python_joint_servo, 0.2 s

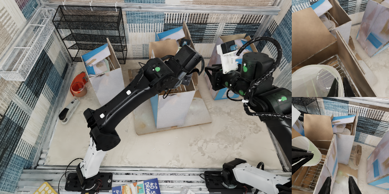R joints 21 60 81 -43 -1 0, 304 -189 384, 85 34 -41, 36 -93 -2, 26. L joints -59 120 145 -69 -31 -24, 340 -85 343, 75 -27 -61, -35 -94 -2, 9. Camera -138 40 861, 56 1 -83, -1 -100 -2
right.servo_j([0.373, 1.050, 1.406, -0.757, -0.014, 0.003])
right.gripper.move(0.026)
left.servo_j([-1.024, 2.093, 2.531, -1.197, -0.536, -0.422])
left.gripper.move(0.009)

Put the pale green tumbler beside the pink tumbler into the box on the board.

left.servo_j([-0.984, 2.128, 2.530, -1.214, -0.456, -0.423])
left.gripper.move(0.000)
